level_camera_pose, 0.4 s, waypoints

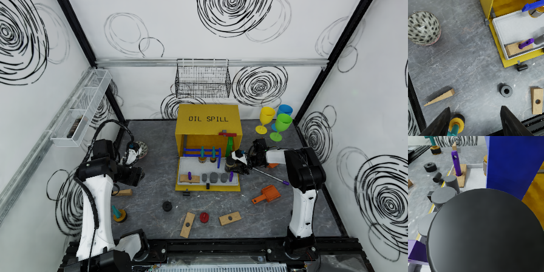R 148 850 495, -91 42 0, 1 1 100, 46. L -267 670 356, 17 88 44, 94 -2 -33, 59. Camera 901, 1 77 64, 100 -1 0
R537712374409542500501501600046 L433667339517588544594498467059

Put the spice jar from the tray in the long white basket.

R544706371409542498500503600035 L447663340543575551583490445065
